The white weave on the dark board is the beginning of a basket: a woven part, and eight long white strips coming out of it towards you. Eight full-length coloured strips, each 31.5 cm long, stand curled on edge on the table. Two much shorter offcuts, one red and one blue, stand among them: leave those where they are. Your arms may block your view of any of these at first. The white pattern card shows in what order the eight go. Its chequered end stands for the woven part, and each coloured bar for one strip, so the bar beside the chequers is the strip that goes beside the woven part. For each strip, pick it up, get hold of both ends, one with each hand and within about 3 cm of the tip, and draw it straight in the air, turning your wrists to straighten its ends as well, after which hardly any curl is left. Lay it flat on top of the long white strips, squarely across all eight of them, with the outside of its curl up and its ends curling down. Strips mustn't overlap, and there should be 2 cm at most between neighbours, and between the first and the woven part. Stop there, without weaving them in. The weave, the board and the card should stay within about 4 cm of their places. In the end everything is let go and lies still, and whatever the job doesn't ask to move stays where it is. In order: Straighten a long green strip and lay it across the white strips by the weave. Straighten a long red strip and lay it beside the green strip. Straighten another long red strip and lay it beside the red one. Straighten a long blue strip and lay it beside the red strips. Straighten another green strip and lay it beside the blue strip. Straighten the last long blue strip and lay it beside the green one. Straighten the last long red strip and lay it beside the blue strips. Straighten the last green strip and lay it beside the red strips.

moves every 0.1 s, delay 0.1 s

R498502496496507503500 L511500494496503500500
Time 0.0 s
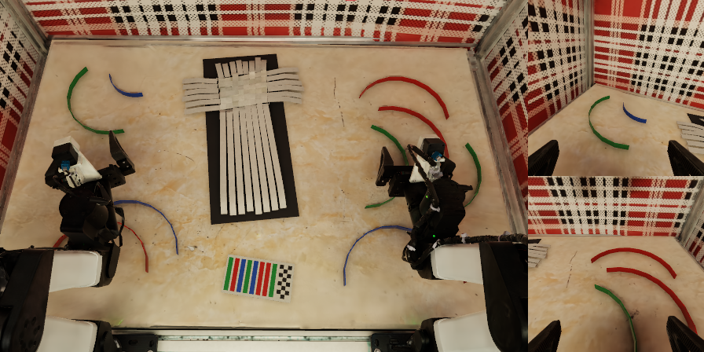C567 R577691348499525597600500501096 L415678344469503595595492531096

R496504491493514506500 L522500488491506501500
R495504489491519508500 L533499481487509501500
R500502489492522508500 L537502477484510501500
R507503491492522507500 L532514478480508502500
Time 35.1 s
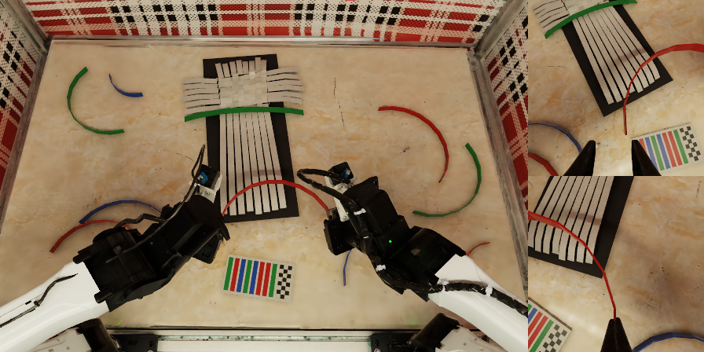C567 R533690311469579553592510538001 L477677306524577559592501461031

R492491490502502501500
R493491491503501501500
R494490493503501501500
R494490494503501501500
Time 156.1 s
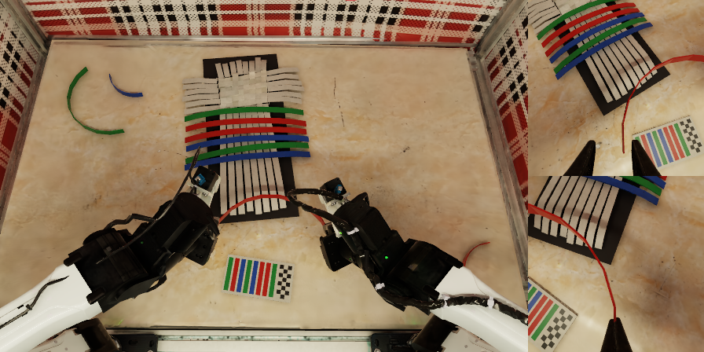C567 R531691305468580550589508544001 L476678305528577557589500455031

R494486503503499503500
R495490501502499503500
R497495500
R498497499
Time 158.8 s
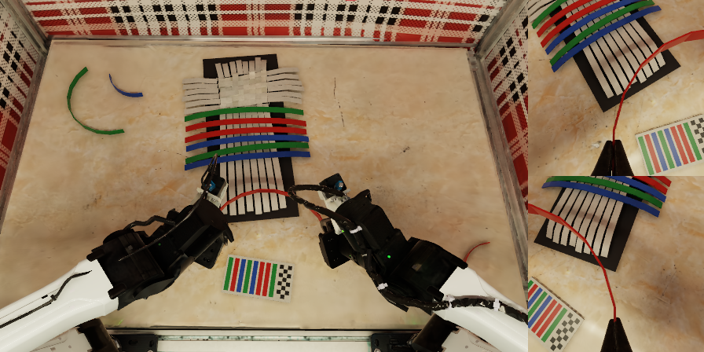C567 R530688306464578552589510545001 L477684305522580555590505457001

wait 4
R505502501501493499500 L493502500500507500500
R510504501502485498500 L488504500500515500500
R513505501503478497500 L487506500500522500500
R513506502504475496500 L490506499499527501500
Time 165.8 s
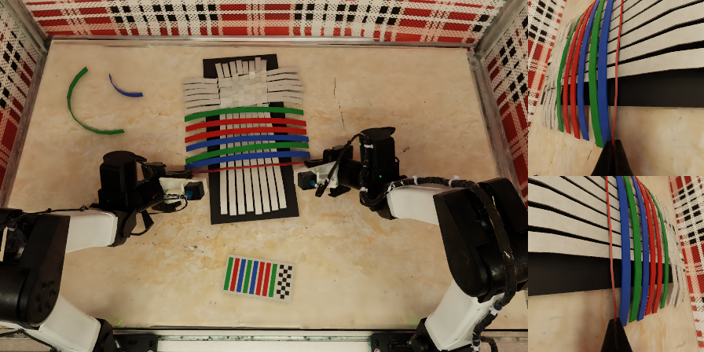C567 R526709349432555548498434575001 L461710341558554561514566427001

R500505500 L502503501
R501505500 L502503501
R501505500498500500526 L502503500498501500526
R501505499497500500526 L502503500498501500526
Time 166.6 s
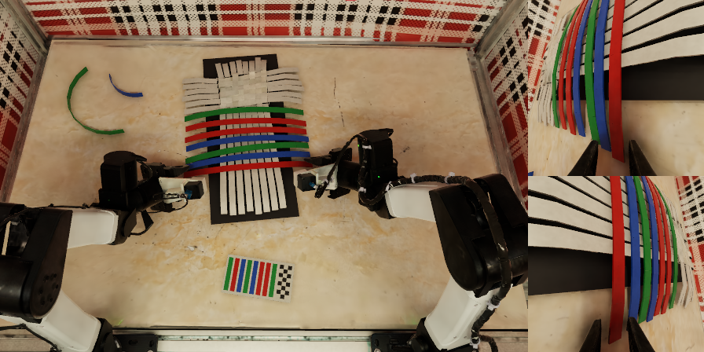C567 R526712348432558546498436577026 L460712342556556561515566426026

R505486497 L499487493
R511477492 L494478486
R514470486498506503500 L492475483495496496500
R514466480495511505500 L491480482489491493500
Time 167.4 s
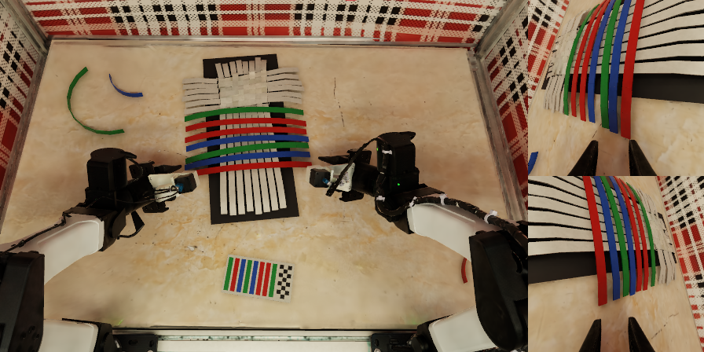C567 R532698341437557553516443580026 L456703337553561559529553420026

R500486472484525508500 L483496501479477490500
R501487472483527508500 L482497501480476490500
R503489472483527508500 L482499502480476490500
R504490472483528508500 L482499502481475490500
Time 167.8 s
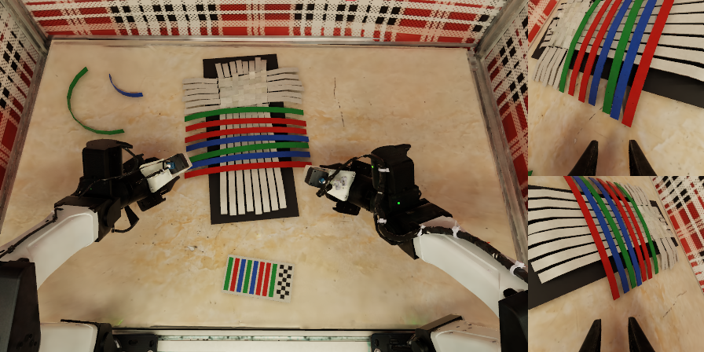C567 R530692332445560558537455582026 L452702338546568557549534420026

R505491472483528507500 L483498504482475490500
R505493471483529507500 L483500504482475491500
R506492472483529507500 L482502505481475491500
R506487474484529507500 L482504505481474492500
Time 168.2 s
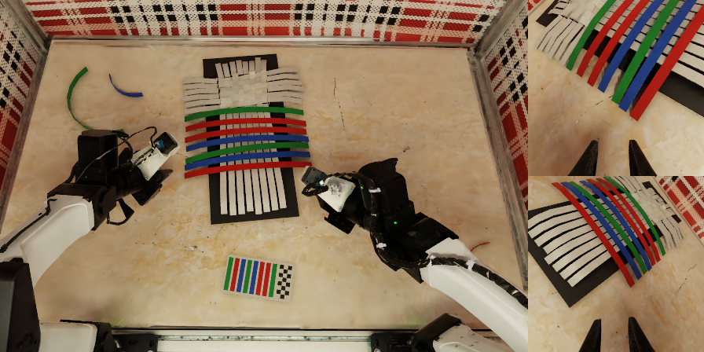C567 R529688322453566559556471577026 L448699341539573556568517429026

R505482477486530508500 L482506504481474492500
R504479478487530508500 L483506503482473492500
R505480477487530508500 L482506504482473493500
R507481476487530507500 L482506505483472493500
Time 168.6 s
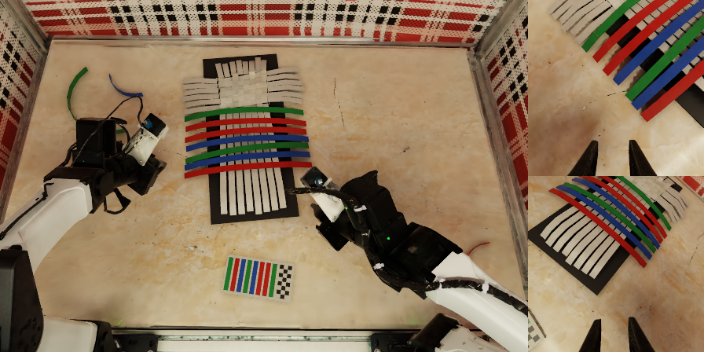C567 R527683314463573558574486565026 L444700344532579552584502446026

R507482476488530507500 L481505505483472493500
R507482476489529507500 L481505504484471494500
R509487485493523505500 L481505503484471494500
R510492493497517503500 L482505503485471495500
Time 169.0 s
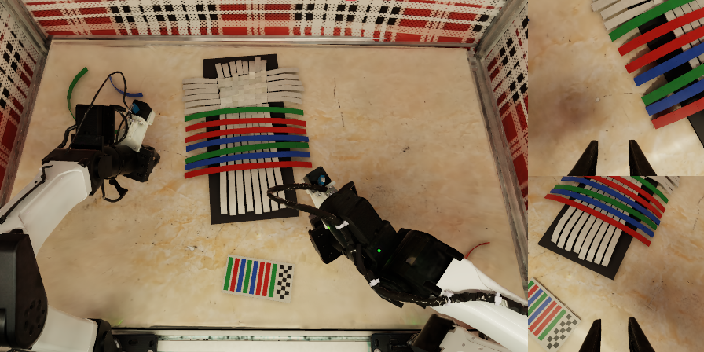C567 R526678306471578555587498548026 L440700347525585547594490469026

R510496500500511502500 L481505503485471495500
R505495501502507501500 L480505503485470496500
R502493502503504502500 L480505503486470496500
R501492503503503502500 L480505503486470497500
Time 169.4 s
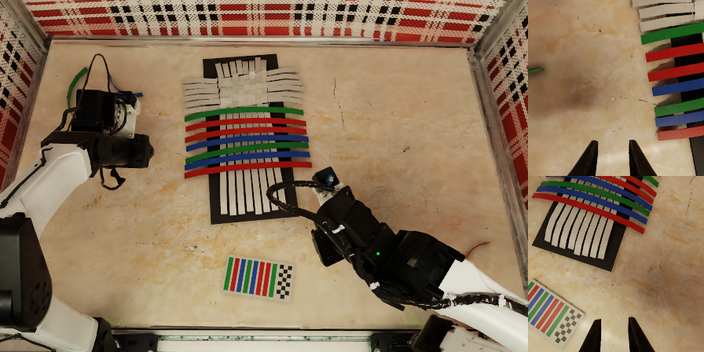C567 R529679305476580555591499541026 L437700350517589542598483496026

R500492503503502502505 L480505502487470498500
R499493502503501501505 L480505502487469498500
R498494502 L480505501487469499500
R498496501 L479506501487469499500
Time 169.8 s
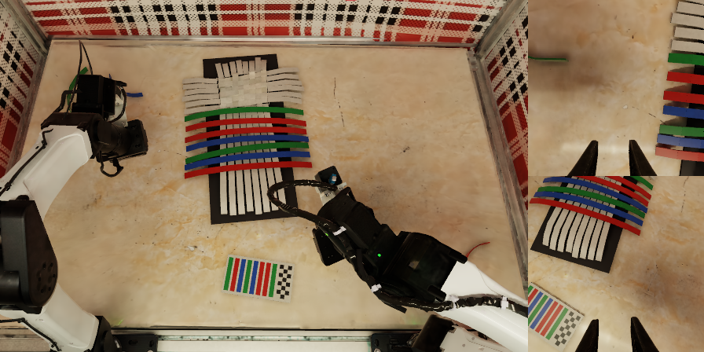C567 R529678306476578557592499540031 L433699353510593536595481524026

R499498501 L479506501488469500500
L479507500488468500500
L479507500489468501500
L479507500489468502500
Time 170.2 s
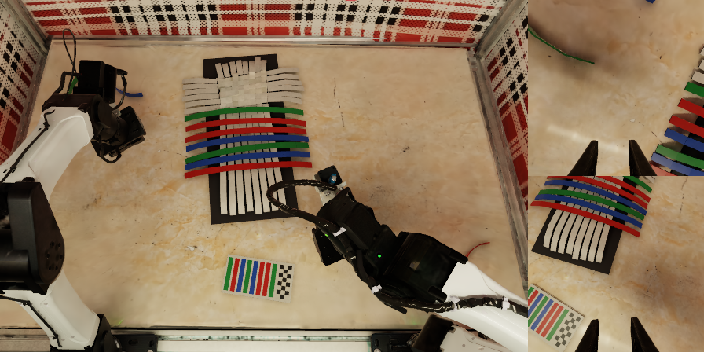C567 R529677306476578558592499539031 L429700357502595530585482550026

L479508500489468503500
L479508500490468503500
L479509500490467504500
L479510499490467504500
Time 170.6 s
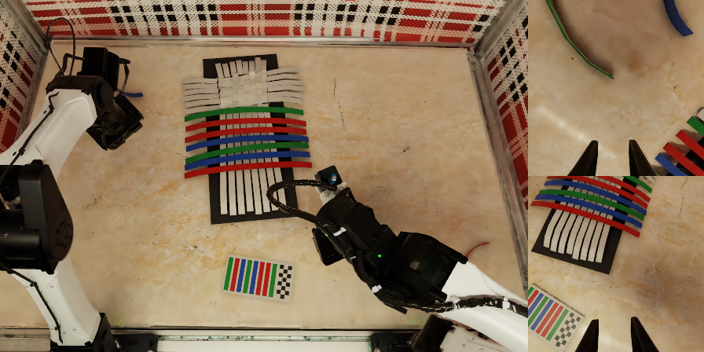C567 R529677306476578558592499539031 L425701361495597523567487573026

L479511499490467505500
L479511498491468506500
L479511498491468507500
L480511497491468508500
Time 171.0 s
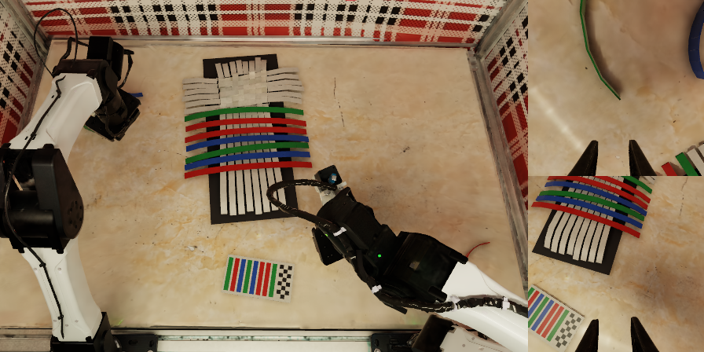C567 R529677306476578558592499539031 L422703366487598516544491589026

L481512497492468509500
L482513496492468509500
L484513494492469509500
L485511493492473509500
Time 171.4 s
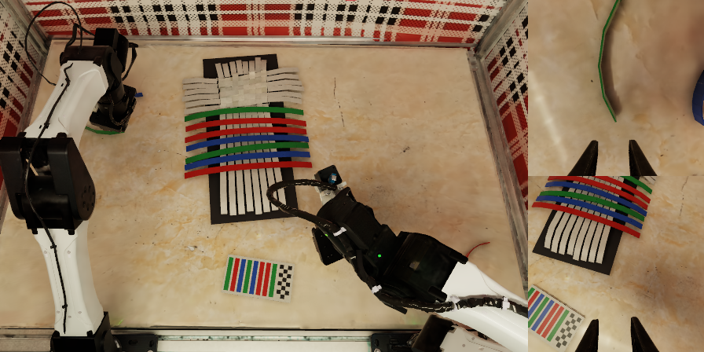C567 R529677306476578558592499539031 L418705371479597509517494598026

L486510490492476509500
L488508486492483508500
L489507486492485508500
L490508487492486508500
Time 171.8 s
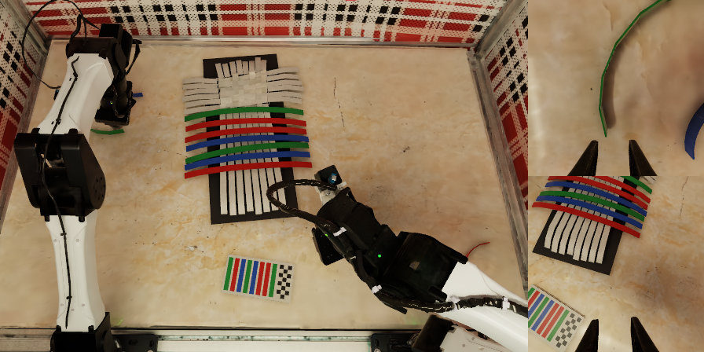C567 R529677306476578558592499539031 L416707372474597503498496600026

L490508492493485508500
L491510490493485508500
L492509486492489507500
L494507482491493506500
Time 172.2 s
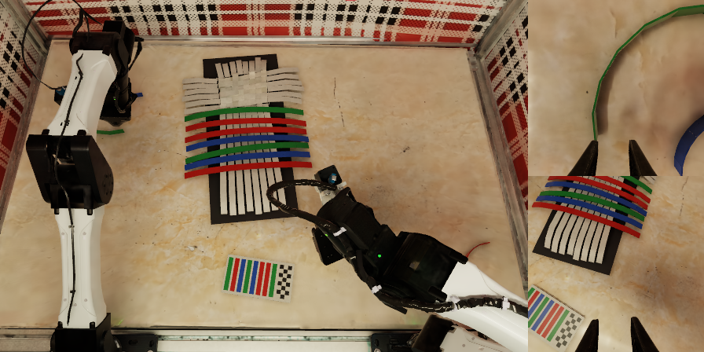C567 R529677306476578558592499539031 L415708375471596501486495599026

L495504482492496505500
L495504485493498505500
L495504487493499504500
L495504487493499504500
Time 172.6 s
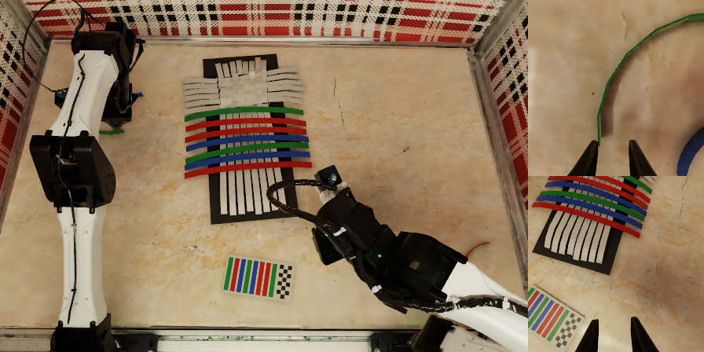C567 R529677306476578558592499539031 L414708373470595498483497598026

L496504488494499503500
L497504492496500503500
L499502495
L499502497
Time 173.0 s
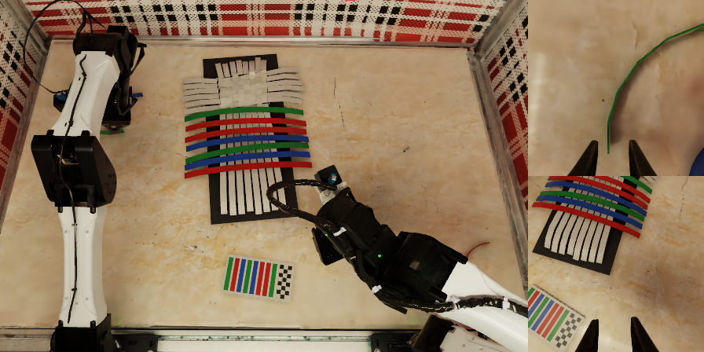C567 R529677306476578558592499539031 L413709370467594493482501598026

hold
hold
hold
hold
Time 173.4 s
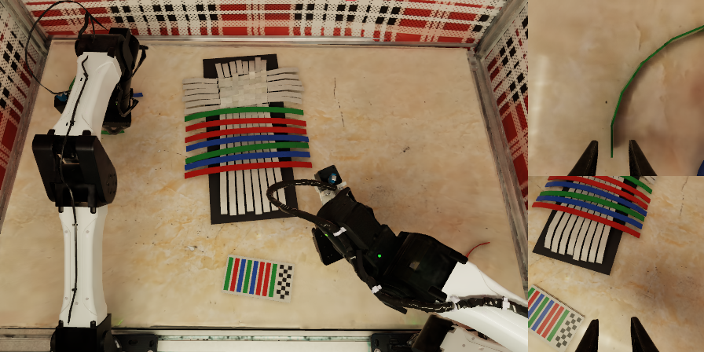C567 R529677306476578558592499539031 L413710370466594492482502598026

L500498501
L500498502
L500498502
L502505501
L503513501501499499500
L504515501
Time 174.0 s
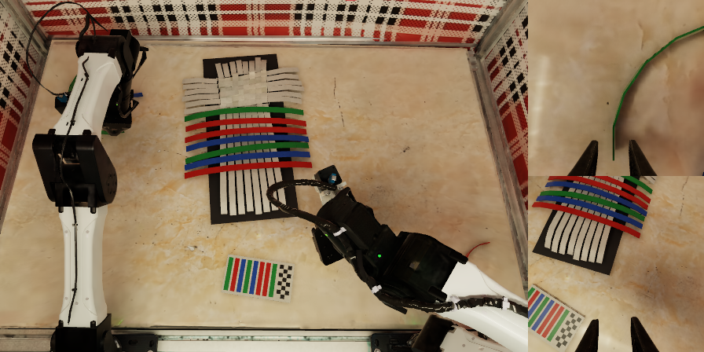C567 R529677306476578558592499539031 L413713369466593489482505598026

L505508506504499499500
L504501508505499499487
L504499508505499499487
L505499506504499498493
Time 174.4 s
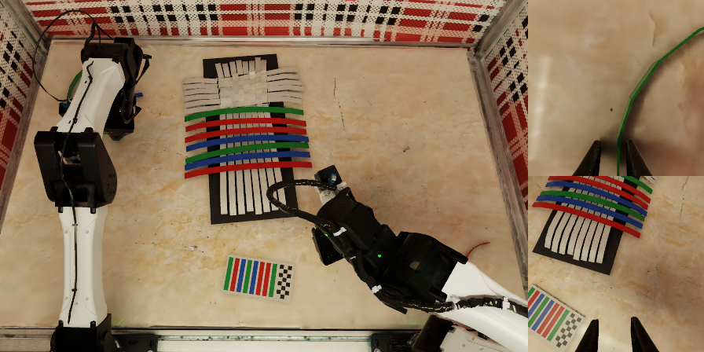C567 R529677306476578558592499539031 L413715369465593491482503598014

L505499503
L505499503
L505499503
L505499503502500498487
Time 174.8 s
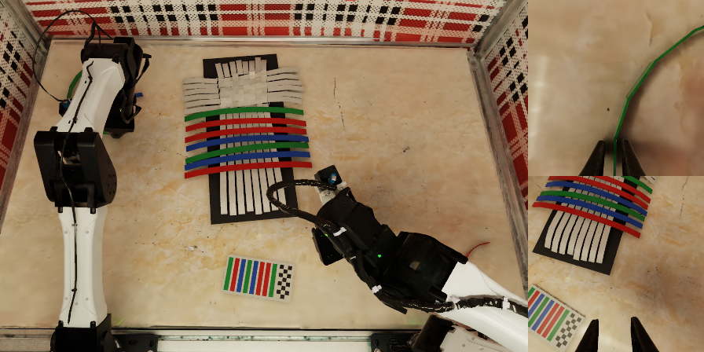C567 R529677306476578558592499539031 L413715369465593491481503598014

L505499503502500498487
L504499500
L503499500
L503499500
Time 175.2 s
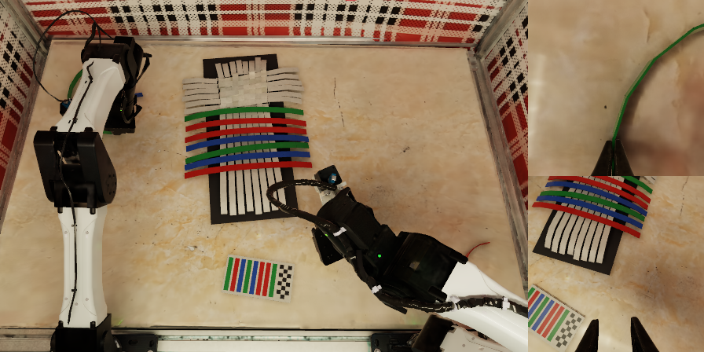C567 R529677306476578558592499539031 L414715370466594492481501598001

L502499500
L502499500
L502499500
L502488493501500500500
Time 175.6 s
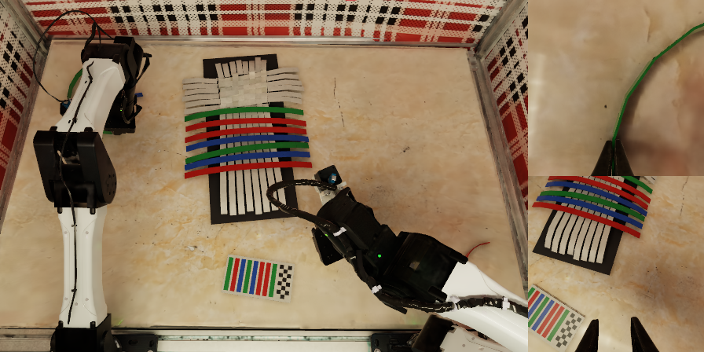C567 R529677306476578558592499539031 L414715370466594492481501598001

L503477486503500500500
L503460476507501502500
L500446475513502503500
L497445482513509504500
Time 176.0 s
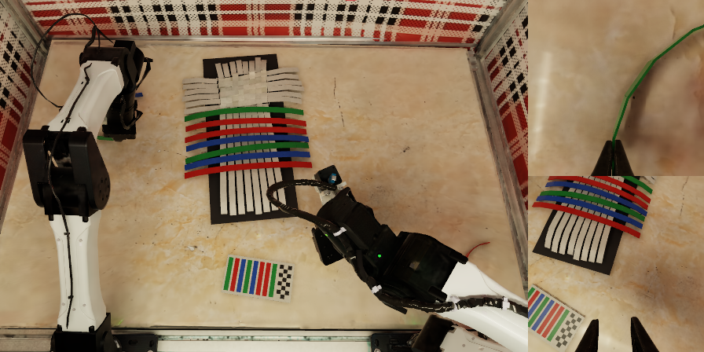C567 R529677306476578558592499539031 L417707360468595493483501598001

L495452491512517503500
L496466493507523504500
L498476488502527504500
L505480486501528504500
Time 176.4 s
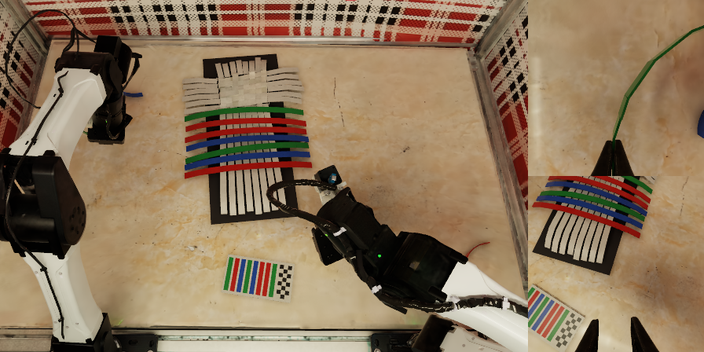C567 R529677306476578558592499539031 L418694354469595507499492600001

L510479486502529504500
L515483486503530504500
L518487486503530503500
L520493488503529503500
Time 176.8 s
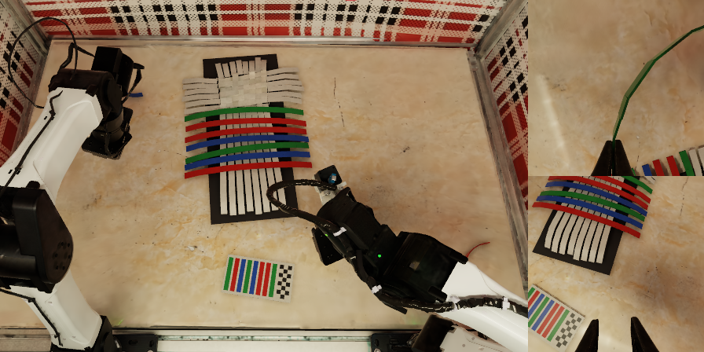C567 R529677306476578558592499539031 L424689345473595516528492596001

L521496489503529503500
L522497490503528503500
L523496490503528503500
L523495491504528503500
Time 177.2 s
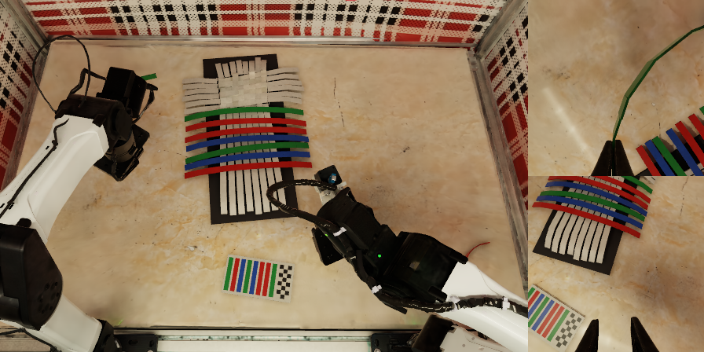C567 R529677306476578558592499539031 L433688338479595522554492584001

L523496490504528503500
L523497489504528503500
L524497489504528502500
L525497490504528502500
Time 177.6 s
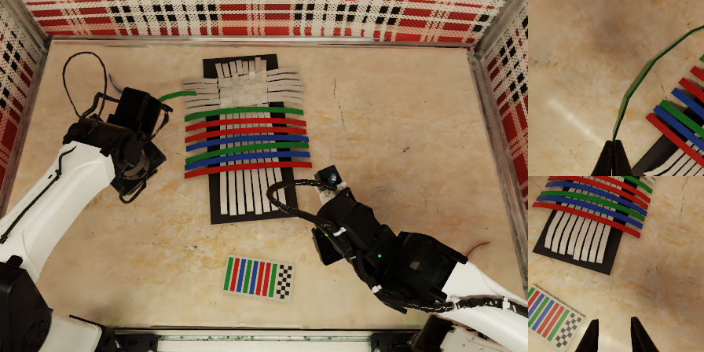C567 R529677306476578558592499539031 L442688330487595528575491565001

L525497490504527502500
L525497490504527502500
L525497489504527502500
L526497489505527502500
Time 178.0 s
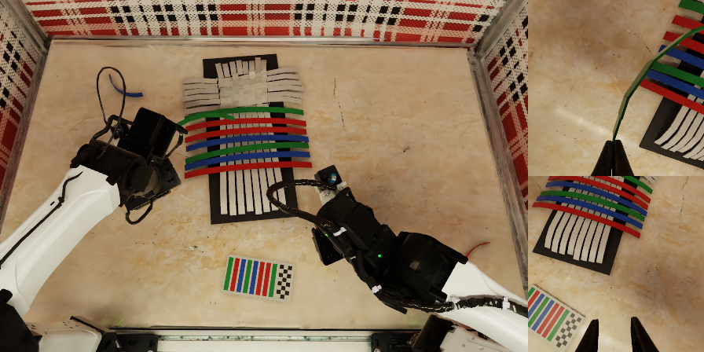C567 R529677306476578558592499539031 L451688323496595530591490541001

L526497489505527501500
L527497490505527501500
L527497490504527501500
L528497490504527501500
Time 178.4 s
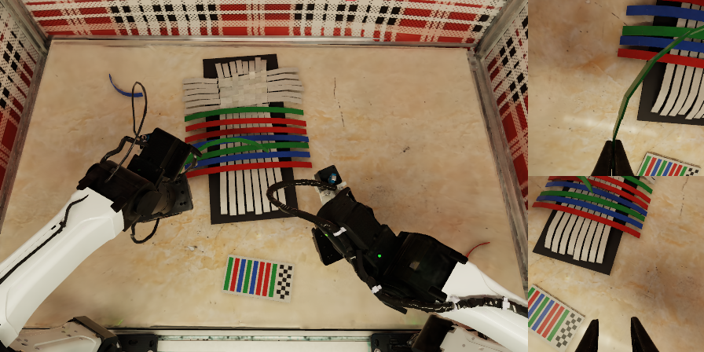C567 R529677306476578558592499539031 L459688316505595531598490518001

L528498489504527501500
L518498496505519501500
L517497497505517500500
L516497498505516500500
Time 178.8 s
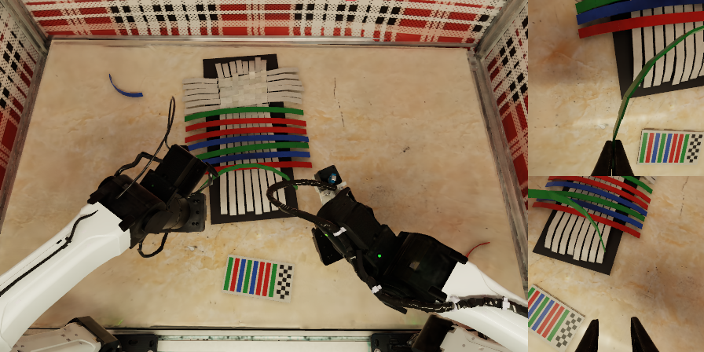C567 R529677306476578558592499539031 L468689309513595528599489491001

L517497498505516500500
L513497501505512500500
L511497503505510500500
L510497504505509500500
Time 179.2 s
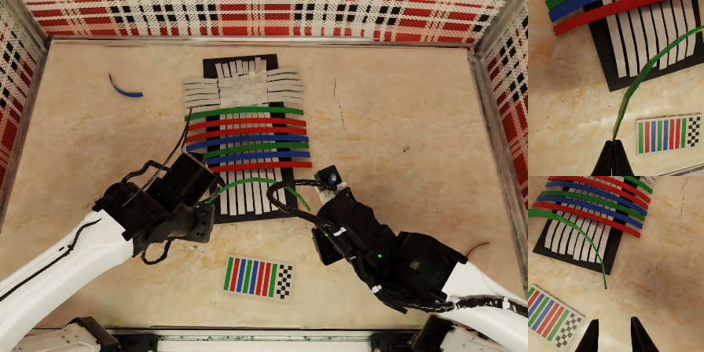C567 R529677306476578558592499539031 L471688306517595527597489478001

L510497504505509500500
L510497505505508500500
L509497505505507500500
L509497505504507499500
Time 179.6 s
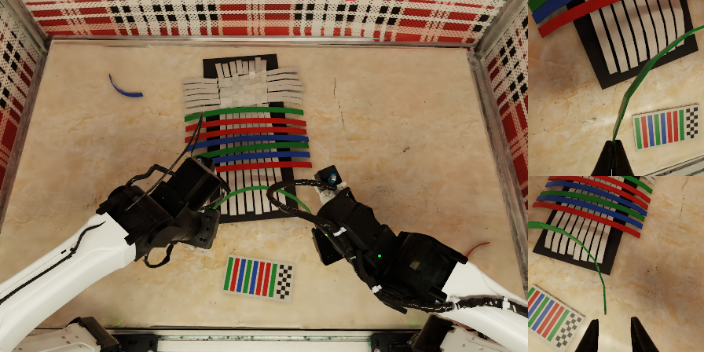C567 R529677306476578558592499539031 L474688304519595525595490469001

L509497505504507499500
L507497507504505499500
L506497508505503500500
L504497509505501500500
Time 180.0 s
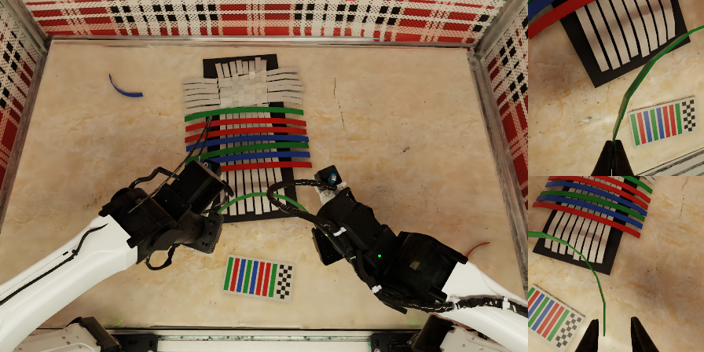C567 R529677306476578558592499539031 L476688302521595524593489464001

L503497510505501500500
L502497511505500500500
L502497512505500500500
L501497510504500500500
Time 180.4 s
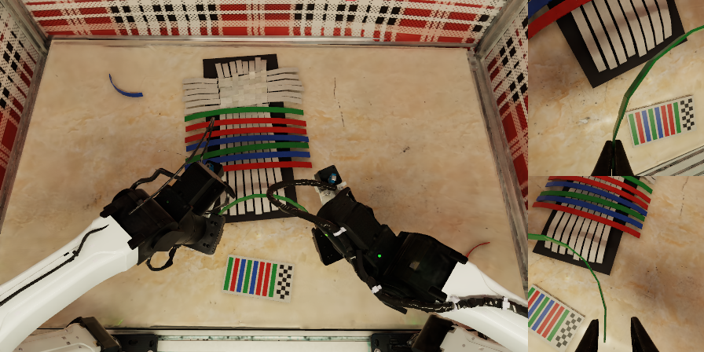C567 R529677306476578558592499539031 L477688303522595525592489463001

L500498509503500500500
L500499506
L500499505
L499500503
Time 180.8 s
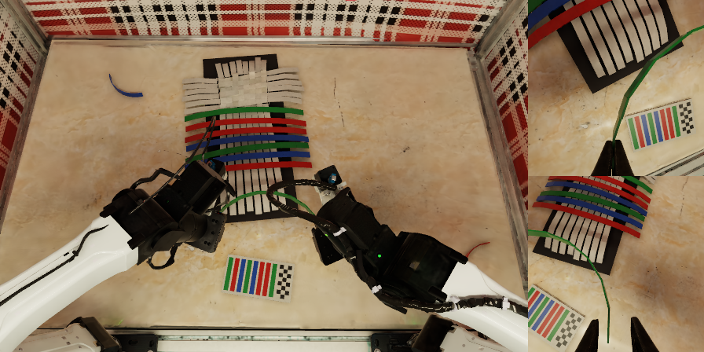C567 R529677306476578558592499539031 L477688304522594527592489462001

L500500502
hold
hold
L501498501
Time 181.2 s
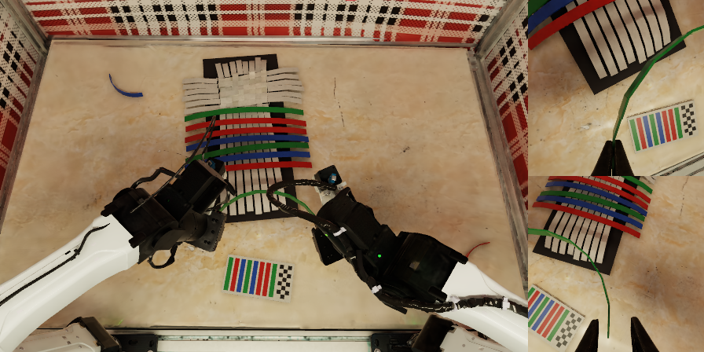C567 R529677306476578558592499539031 L477688304521594527592490462001

L501498501
hold
hold
hold
